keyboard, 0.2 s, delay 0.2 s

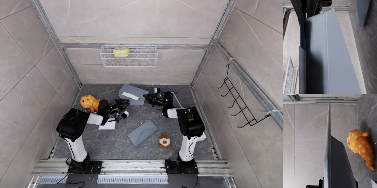R 35 700 576, -90 2 44, 2 100 -1, 5. L -95 732 540, 87 5 50, -3 100 -6, 29. Camera 894, 1 76 65, 100 -1 0

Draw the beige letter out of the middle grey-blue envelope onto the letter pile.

R> x5 L> a1 r2
